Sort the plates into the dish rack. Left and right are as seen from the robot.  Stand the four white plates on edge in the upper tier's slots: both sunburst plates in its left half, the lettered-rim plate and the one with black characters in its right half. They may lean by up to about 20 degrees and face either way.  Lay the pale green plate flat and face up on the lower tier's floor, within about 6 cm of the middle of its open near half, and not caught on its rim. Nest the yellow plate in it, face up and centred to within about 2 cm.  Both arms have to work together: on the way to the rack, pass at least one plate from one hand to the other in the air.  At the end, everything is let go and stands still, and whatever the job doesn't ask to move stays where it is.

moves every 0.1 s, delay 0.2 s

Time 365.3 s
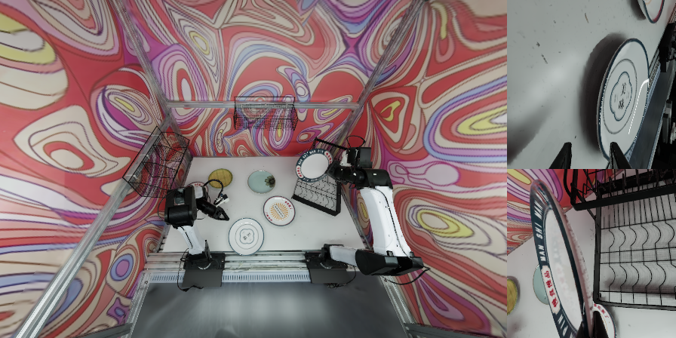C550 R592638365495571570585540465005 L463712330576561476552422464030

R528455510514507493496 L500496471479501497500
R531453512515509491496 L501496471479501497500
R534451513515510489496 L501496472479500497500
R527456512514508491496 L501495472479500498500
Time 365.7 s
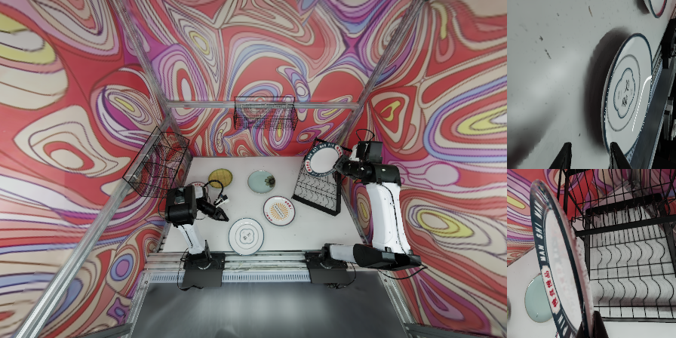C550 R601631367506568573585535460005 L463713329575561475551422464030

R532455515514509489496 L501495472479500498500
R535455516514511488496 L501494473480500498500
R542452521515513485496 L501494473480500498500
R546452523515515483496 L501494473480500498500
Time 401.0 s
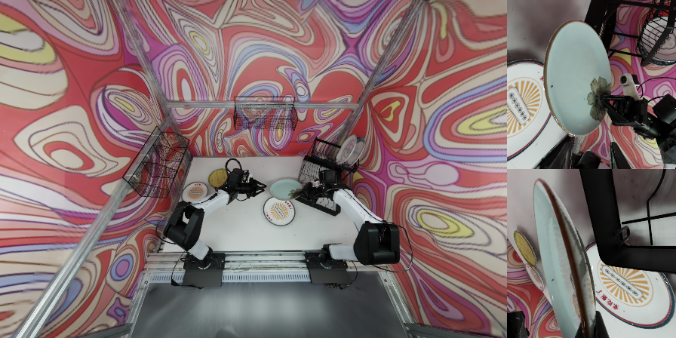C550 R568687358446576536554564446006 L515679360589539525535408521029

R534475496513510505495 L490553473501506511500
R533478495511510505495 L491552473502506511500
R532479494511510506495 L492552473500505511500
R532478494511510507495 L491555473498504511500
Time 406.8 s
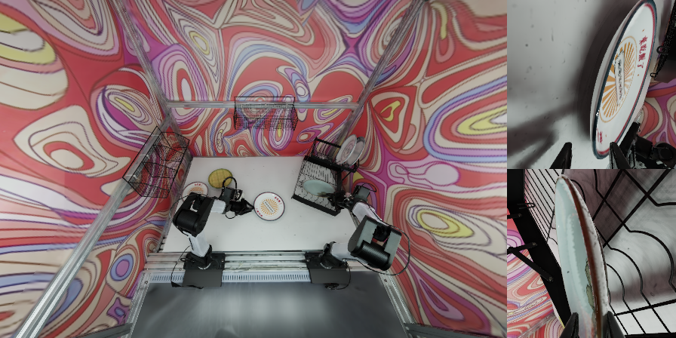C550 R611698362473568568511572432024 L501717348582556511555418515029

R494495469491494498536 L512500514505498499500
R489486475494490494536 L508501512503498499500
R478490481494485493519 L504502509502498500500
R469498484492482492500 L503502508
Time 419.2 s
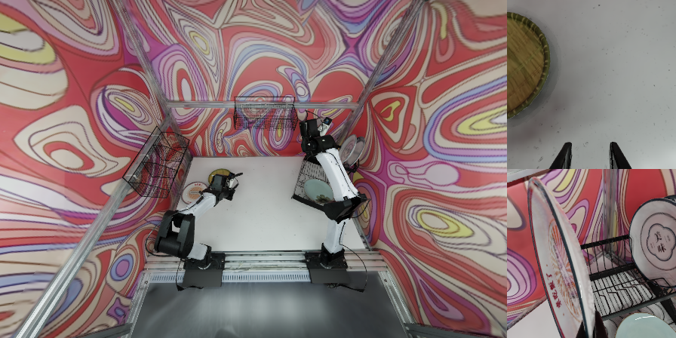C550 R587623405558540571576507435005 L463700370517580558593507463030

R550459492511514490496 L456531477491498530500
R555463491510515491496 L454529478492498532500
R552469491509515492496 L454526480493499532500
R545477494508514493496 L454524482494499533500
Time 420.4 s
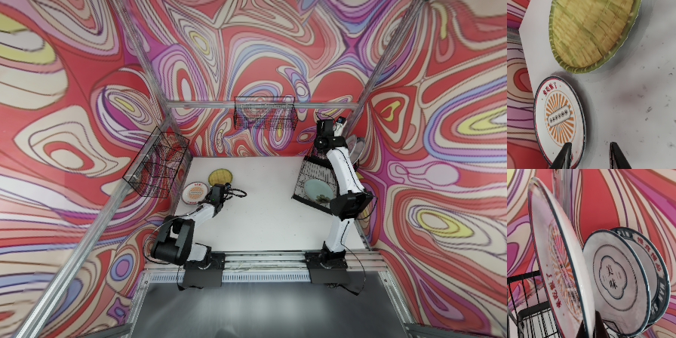C550 R612628408574535557564485425005 L436704365460563566562572469030

R511477497512507498496 L470519484492496521500
R510474496512507498496 L474522484490496518500
R509473496512507498496 L477524484490496515500
R509473496512507498496 L479526483489496513500
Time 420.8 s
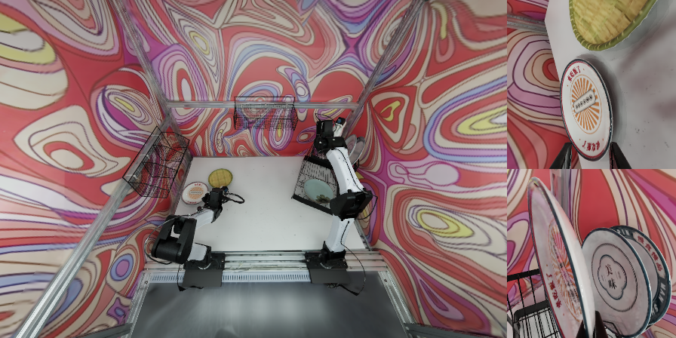C550 R613629408575535556564484425005 L429703363448552568547584473030

R509473496513506498496 L482529481488496511500
R508473495513506499496 L485527482487496509500
R507476495511505499496 L485529481487496508500
R505481495508503500496 L486530480486496507500
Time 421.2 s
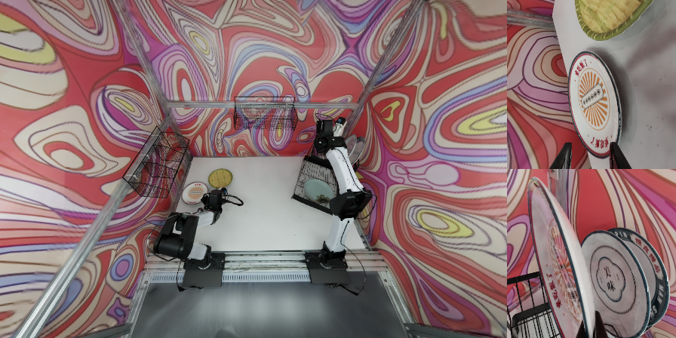C550 R614627409577532555561486422005 L426704363444547568541587474030

R502486495506501501496 L486532480486496507500
R500491496504500501496 L486531481486496507500
R499494496 L487530482486496506500
R499495496 L488529482487496506500
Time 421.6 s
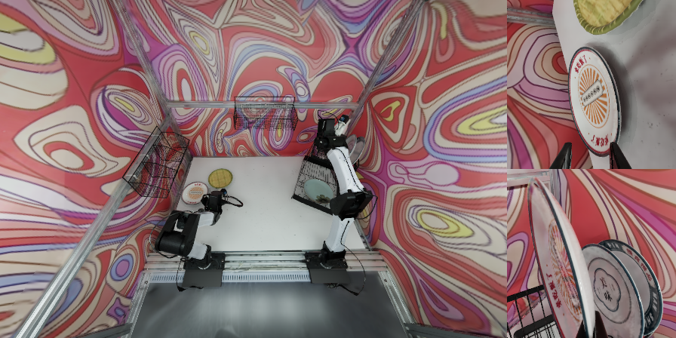C550 R616624408579528554559490420005 L425706362442546567539588473030

R499497497 L489527482487497505500
L489527482487497505500
R499503501 L490526482487497505500
R498505502 L490526482487497504500
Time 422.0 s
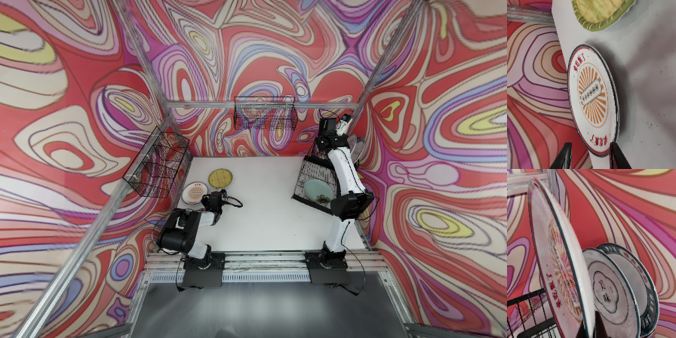C550 R616621407579527555559492419005 L424707362441545567538589473030

R498506502 L490527482486497504500
R498506502 L491524484488497504500
R498506502 L494516488491498503500
R498504502 L497509493495499502500
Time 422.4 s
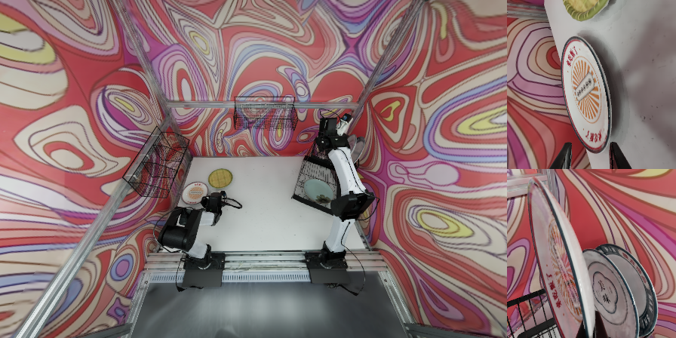C550 R616621407579527555559492419005 L423711359439548563537587468030

R499503502 L498503496
R499502502
R499502502
R499502502
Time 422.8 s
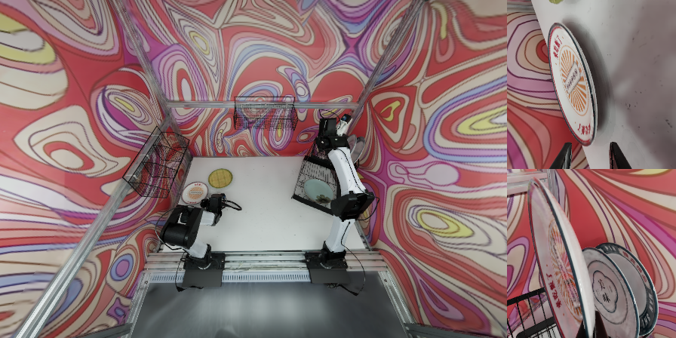C550 R616622407579527555559492419005 L422713357438550560535587464030

R499502501
R500502501
hold
hold
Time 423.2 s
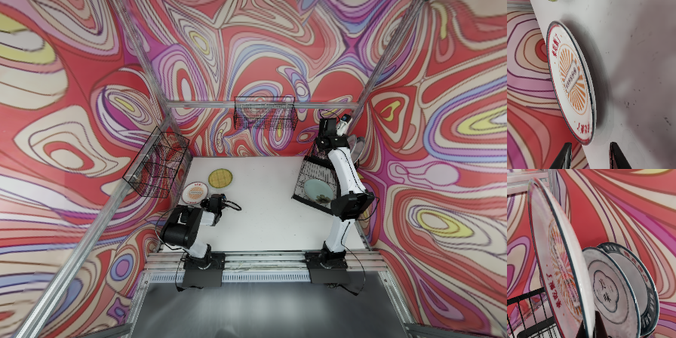C550 R615622407579528555559492420005 L422713357437550560535586464030

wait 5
R500510502502500500496 L495504507
R500518503505500501496 L489508513
R497526501504499501496 L485512519
R494521500506499501496 L486509526502502499500
R494510498509499501496 L491502529505503498500
R495504497510499501496 L494500527505504498500
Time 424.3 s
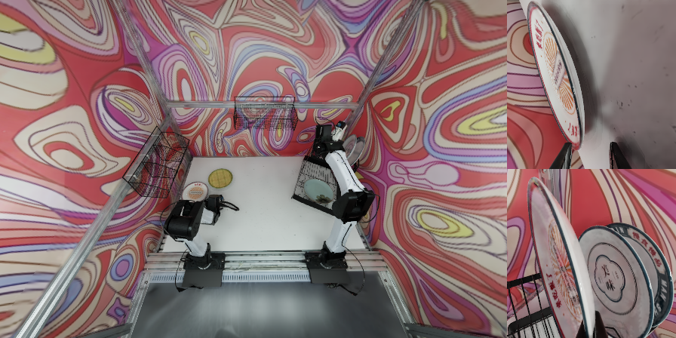C550 R615636408578531554560486421005 L416719358434552555535585462030

R495501497510499501496 L499501519503504498500
R495502497509500501496 L502502514502504498500
R498503497507500500496 L504502510501504498500
R500506496505501500496 L504502508501504498500
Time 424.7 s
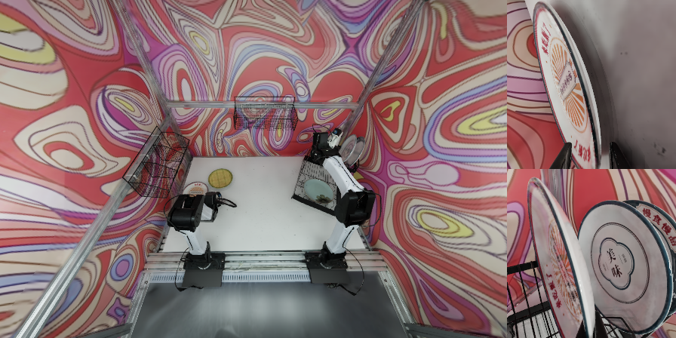C550 R614643407577530556561490421005 L413719363435550557535587465029

R500505496504501500496 L504502507500503498492
R501504494502501499496 L504502507500503498492
R501505494 L504502506500502499485
R501506494 L502501506501502499489
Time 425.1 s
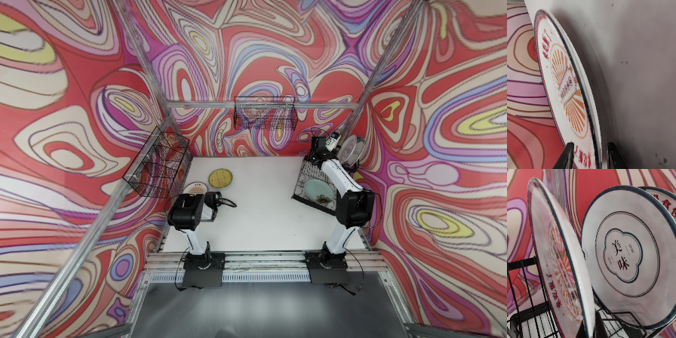C550 R613646408577529557561493421005 L413719364437551558536586464022

R501506494 L501500505501501499483
R501507494496501499496 L501498504501500500489
R501506494496501499520 L500484503
R501506493495501499520 L500472501
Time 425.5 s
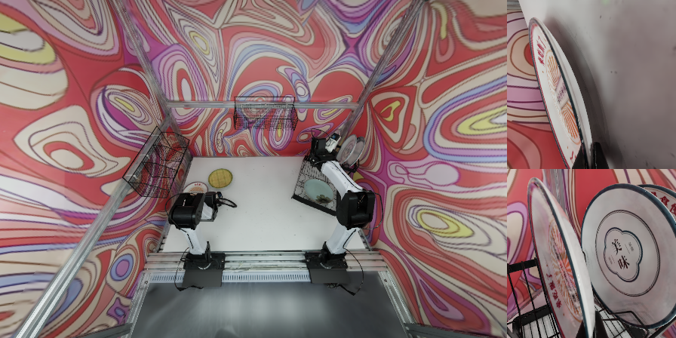C550 R613647407577527558561495421005 L414720365438551559536586463005

R500508491494502499515 L504459501502503499500
R499511489493502499500 L508449504504505499496
R499514489491502498500 L508451507505505500496
R486514483489499500500 L518460509505511499496
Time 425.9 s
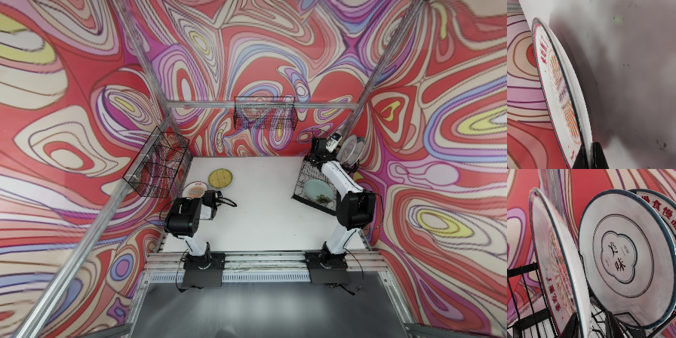C550 R614645406579526556559497419023 L415713364441554560536584460005

R474515478488497501500 L528469509505516497496
R462515474487492505537 L537473510506522496496
R458515473486489508537 L542473512508525495496
R461517472485487512518 L544473512509526495496
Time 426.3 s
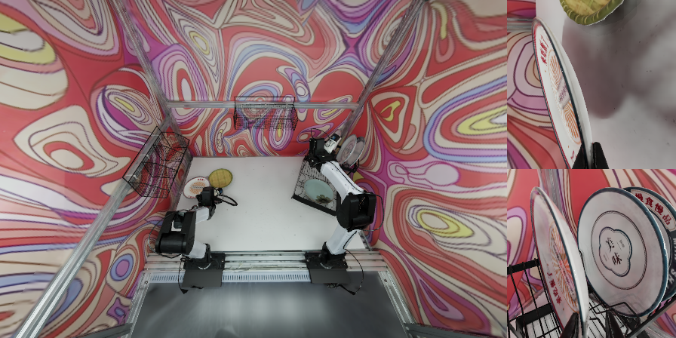C550 R606644402576528559562499421051 L423704366454555570533583456005

R462518474484484516500 L545473511509526495496
R462519475484483518500 L547472511509527495496
R460521476483482520500 L547470511510527494496
R458524477482481520500 L548469511511527494496
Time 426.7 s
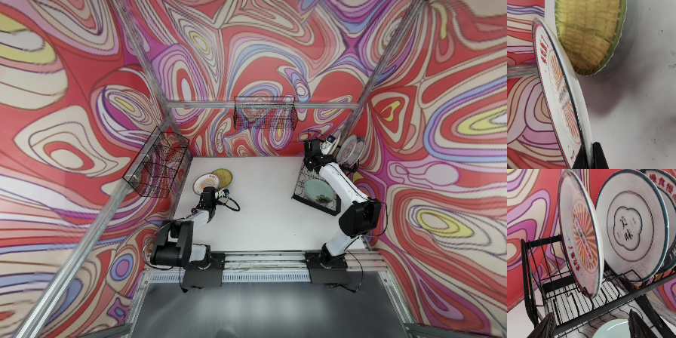C550 R596643396564539566570505429060 L434701368474556579528582450005

R456527478481481520500 L549467511511527493496
R455529477481481520500 L550465511512528493496
R453529477481481521500 L551461512513528492496
R453527476481481521500 L552456514514529492496
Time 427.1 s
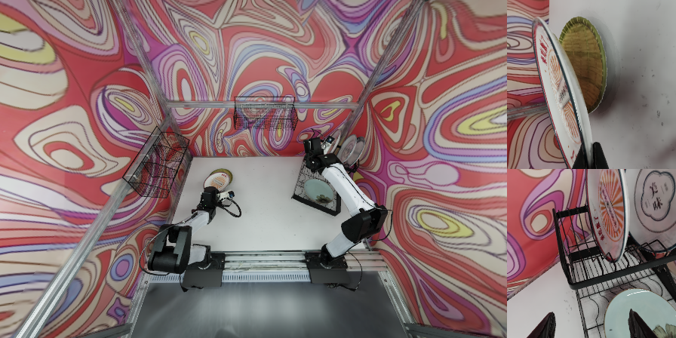C550 R585644392543555572579516440060 L446700369498557582520581445005

R453525476481481521500 L553452515516529492496
R453523475481481521500 L553451514516529491496
R452523474481481521500 L554454512515530491496
R452522473481481521500 L554456511515530491496
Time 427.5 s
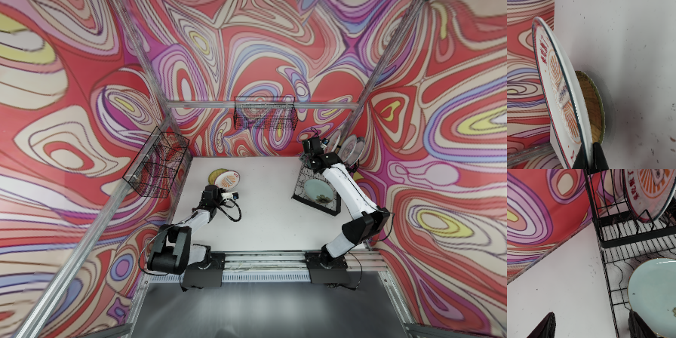C550 R572646389519567571582529451060 L459695370523554581512581443005

R452522472481481521500 L555456510515530491496
R452521472481481521500 L555454508516531490496
R451520472481481521500 L555452507517531490496
R450518472481481521500 L552451506517530490496
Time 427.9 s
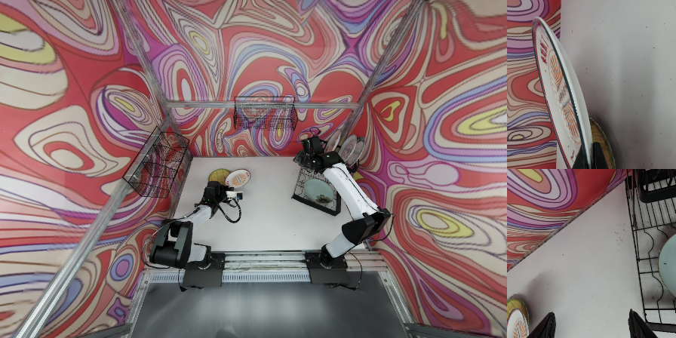C550 R560648385494575566581542460060 L472692372547550573504581442005

R450519473481480520500 L550452504517529490496
R451520474481480520500 L544455502516526490496
R452523475480481519500 L539459501515523491496
R463523480483485513500 L529464500513517493496
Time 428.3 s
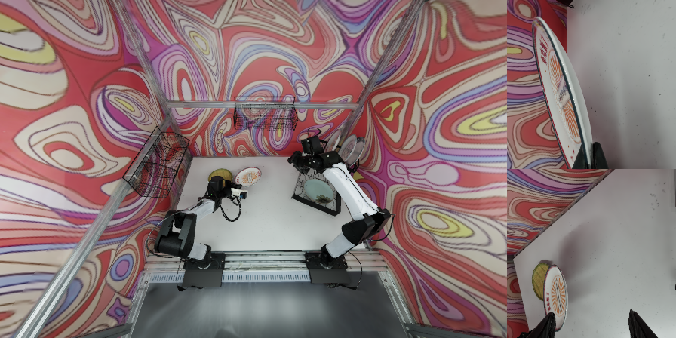C550 R548647380468576557577556468060 L484687373566542562497584446005

R465524483484486511500 L524466500513514494496
R468524485485487510500 L520467500512512494496
R473524486485488508500 L517469501512510495496
R475526488486489507500 L516470501512509495496
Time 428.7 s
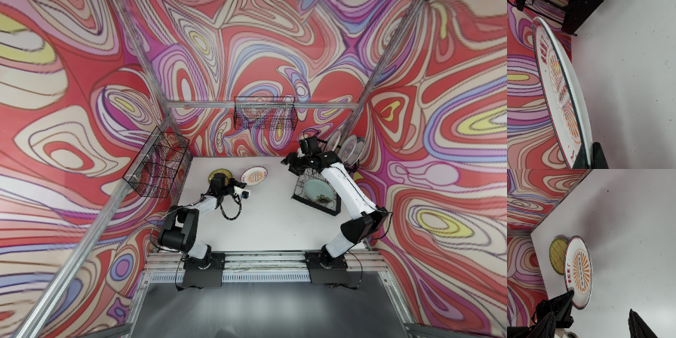C550 R539648377453574548571564472060 L490684373574538555494585448005

R478527488486491505500 L515471501512509495496
R479527488487491504500 L515472501511508495496
R483527488488492502500 L513472502511507495496
R486529489488493501500 L512471501511507496496
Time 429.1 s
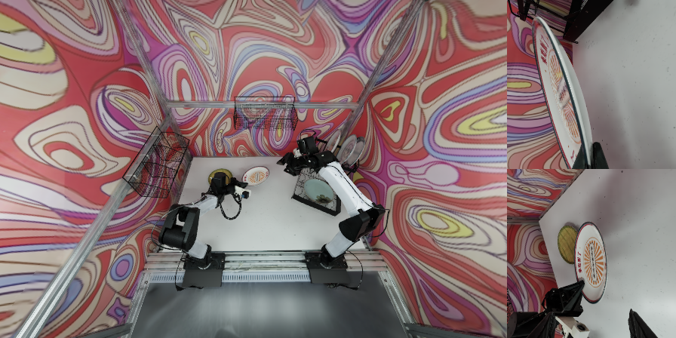C550 R535649377445572543568568473060 L491684373577537553494586449005

R487531489487494500500 L512471501511507496496
R487532489487494500500 L512472501511507496496
R488532489487494499500 L511474501510506496496
R489532489488494499500 L511476500509506496496
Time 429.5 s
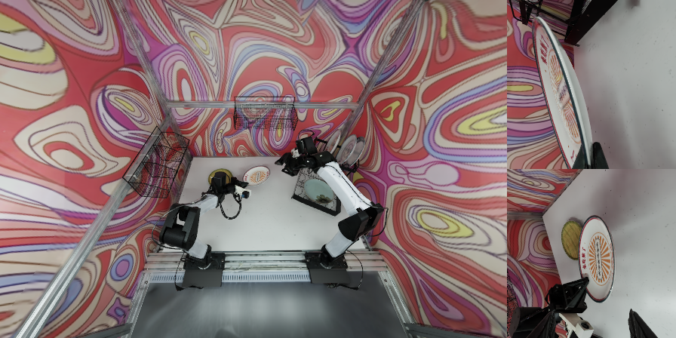C550 R532650377443571541567569473060 L492683373578536552493587450005

R490531489488494499500 L510475501509505496496
R491531489488495499500 L510475501510505496496
R492529489489495498500 L508477501509505496496
R493528489489495498500 L505482501507503497496
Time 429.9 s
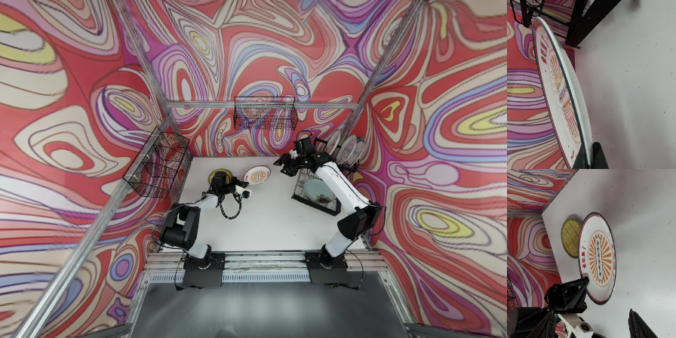C550 R531651377442571540567569473060 L493681373579534551493588452005

R493528488489495498500 L502489500504502498496
R494527489489495498500 L501494500
R494528488489495498500 L500497500
R495524489490495498500
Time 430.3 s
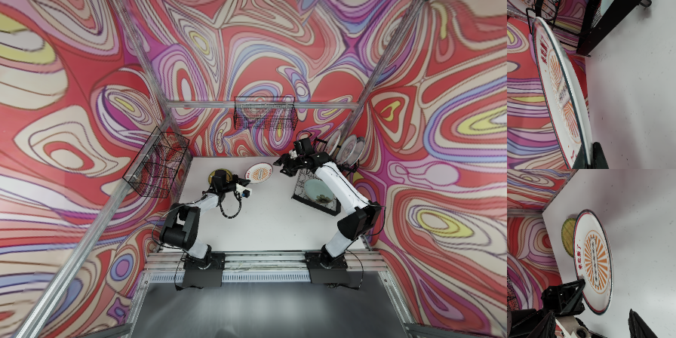C550 R530653377442572538567569473060 L495677374582529550494590458005

R497517490492496498500
R499507493496498499500
R500501496
R500498498
